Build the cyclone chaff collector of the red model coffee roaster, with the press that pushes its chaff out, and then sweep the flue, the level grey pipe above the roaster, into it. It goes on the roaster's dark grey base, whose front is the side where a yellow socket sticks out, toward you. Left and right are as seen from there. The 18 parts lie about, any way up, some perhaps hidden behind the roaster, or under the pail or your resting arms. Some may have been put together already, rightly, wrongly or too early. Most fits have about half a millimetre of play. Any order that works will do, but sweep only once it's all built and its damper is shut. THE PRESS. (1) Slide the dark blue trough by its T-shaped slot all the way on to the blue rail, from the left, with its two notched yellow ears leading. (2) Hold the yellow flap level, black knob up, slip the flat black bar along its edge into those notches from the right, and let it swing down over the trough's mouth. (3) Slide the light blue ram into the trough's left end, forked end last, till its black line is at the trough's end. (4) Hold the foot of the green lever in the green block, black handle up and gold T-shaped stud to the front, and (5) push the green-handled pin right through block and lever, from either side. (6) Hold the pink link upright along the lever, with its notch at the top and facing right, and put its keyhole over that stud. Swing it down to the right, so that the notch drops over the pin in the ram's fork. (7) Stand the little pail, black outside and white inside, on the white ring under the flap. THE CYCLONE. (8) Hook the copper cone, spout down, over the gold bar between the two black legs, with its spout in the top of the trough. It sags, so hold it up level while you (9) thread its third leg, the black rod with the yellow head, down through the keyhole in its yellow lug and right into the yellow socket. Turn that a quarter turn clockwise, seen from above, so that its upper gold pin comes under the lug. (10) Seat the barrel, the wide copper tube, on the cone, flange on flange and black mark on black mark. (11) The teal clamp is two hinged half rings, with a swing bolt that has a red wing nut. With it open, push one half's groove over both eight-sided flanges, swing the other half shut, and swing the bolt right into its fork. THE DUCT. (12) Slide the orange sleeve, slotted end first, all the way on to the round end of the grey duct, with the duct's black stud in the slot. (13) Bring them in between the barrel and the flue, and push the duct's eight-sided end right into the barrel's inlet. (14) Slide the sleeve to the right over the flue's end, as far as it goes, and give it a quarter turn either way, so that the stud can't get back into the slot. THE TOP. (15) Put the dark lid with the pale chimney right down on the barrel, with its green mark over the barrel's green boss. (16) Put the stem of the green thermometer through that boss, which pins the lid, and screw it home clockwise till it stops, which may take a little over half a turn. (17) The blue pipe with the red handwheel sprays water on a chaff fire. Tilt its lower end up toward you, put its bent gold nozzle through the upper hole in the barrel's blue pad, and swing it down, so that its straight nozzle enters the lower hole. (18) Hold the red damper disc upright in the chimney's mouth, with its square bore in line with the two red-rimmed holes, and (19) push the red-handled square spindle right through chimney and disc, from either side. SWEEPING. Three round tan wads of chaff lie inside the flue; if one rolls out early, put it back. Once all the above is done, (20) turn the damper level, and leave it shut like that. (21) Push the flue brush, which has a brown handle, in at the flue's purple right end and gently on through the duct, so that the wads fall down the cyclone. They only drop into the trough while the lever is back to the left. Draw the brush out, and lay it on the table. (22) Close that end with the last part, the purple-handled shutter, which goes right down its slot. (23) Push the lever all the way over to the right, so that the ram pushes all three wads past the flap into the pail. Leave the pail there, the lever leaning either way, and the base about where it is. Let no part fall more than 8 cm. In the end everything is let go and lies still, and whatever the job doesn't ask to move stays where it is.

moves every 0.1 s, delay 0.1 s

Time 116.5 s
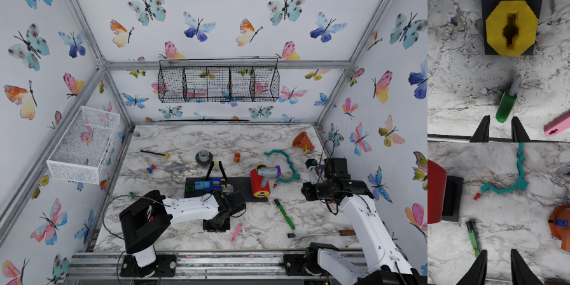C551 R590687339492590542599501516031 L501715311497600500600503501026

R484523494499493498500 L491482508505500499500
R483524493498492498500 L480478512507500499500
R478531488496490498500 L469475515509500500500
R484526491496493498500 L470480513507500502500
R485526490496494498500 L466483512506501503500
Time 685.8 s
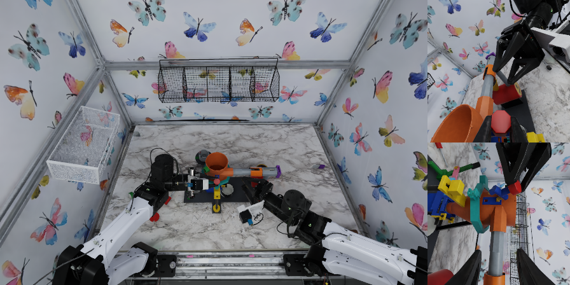C551 R524661335428513568494401512046 L502656334598518512501555416021

L500501504
L500501503
L499501502
L499501502
L500501502
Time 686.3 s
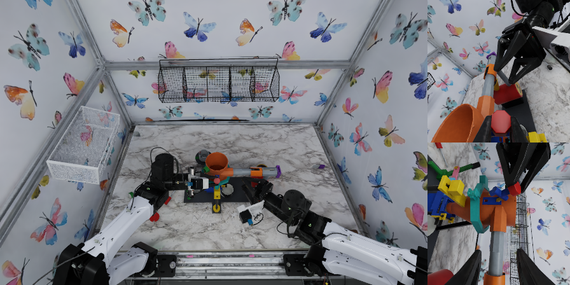C551 R524661335428513568494401512046 L502656334598518512501555417021

hold
hold
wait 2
L501500501505497501490
L503499502509496501490
L503499501513496501490
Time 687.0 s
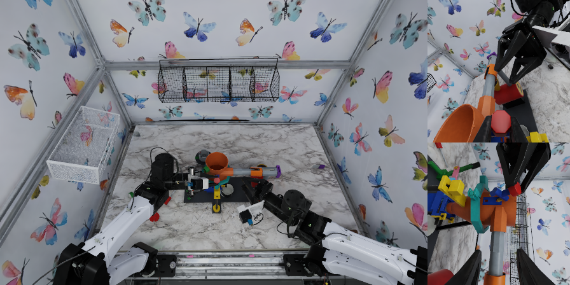C551 R524661335428513568494401512046 L502656335598517513501557418021

L502500499516496500490
L502500499518497500490
L502500499519497500490
L501500500519498500490
L501500499519498499490
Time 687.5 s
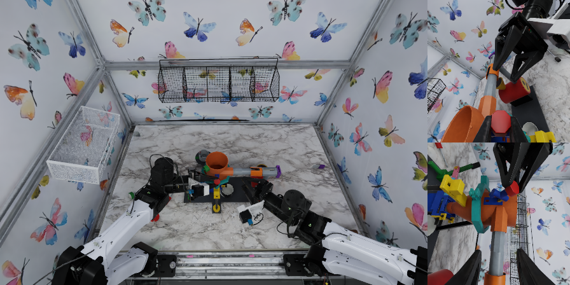C551 R524661335428513568494401512046 L503657334597516517501568427021

L501500499519498499490
L502500499519498499490
L502499499519498499490
L501499499519498499490
L501499499519498499490
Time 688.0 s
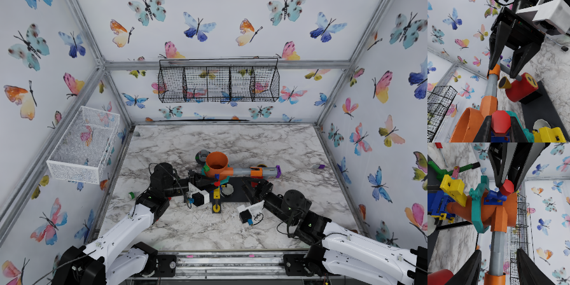C551 R524661335428513568494401512046 L503659334597513520501582442021

L501498499519498499490
L501498499519498499490
L501498499519498499490
L501498500519498499490
L501498500519498499490
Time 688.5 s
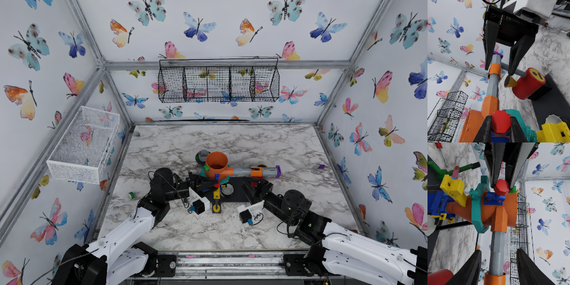C551 R524661335428513568494401512046 L503661333597510522501590457021

L501498500519499499490
L501498500518499498490
L501498500518499498490
L501498500518498498490
L501499500517498499490
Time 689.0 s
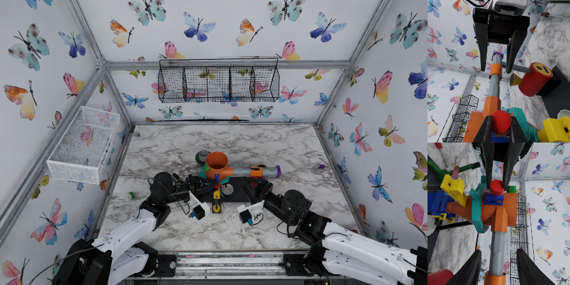C551 R524661335428513568494401512046 L503663333597506523501597474021

L501499500517498499490
L501500501516498499490
L501500501516499499490
L500501501516498499490
L500500500500500500490
